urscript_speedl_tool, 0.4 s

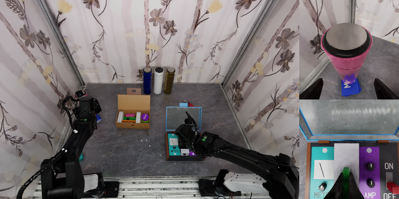R 202 776 336, -3 87 50, 100 3 0, 10. L -350 688 498, -45 48 75, 86 1 51, 85. Camera 882, 1 78 62, 100 -1 0

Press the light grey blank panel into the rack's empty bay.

speedl(in_tool([-0.009, -0.002, 0.013, 0.00, -0.02, 0.00]), a=5) # right
rq_move(255) # right
speedl(in_tool([0.000, 0.000, 0.000, 0.00, 0.00, 0.00]), a=5) # left
rq_move(40) # left
